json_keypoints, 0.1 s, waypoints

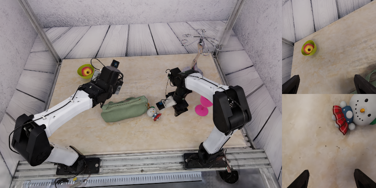R 252 -180 92, -8 14 -99, 94 34 -3, 69. L 364 153 234, 83 11 -54, -18 -88 -45, 86. Camera -186 -5 892, 56 -1 -83, -4 -100 -2
{"right": {"points": [262.6, -197.5, 210.4, 210.6, -195.6, 93.4, 294.2, -164.9, 90.7]}, "left": {"points": [263.9, 139.8, 299.4, 354.2, 106.6, 210.4, 373.1, 199.1, 257.7]}}

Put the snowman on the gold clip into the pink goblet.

{"right": {"points": [275.4, -193.1, 211.3, 217.3, -159.7, 104.2, 291.9, -133.8, 101.0]}, "left": {"points": [241.5, 92.2, 294.5, 332.5, 76.1, 201.5, 353.5, 155.1, 268.3]}}
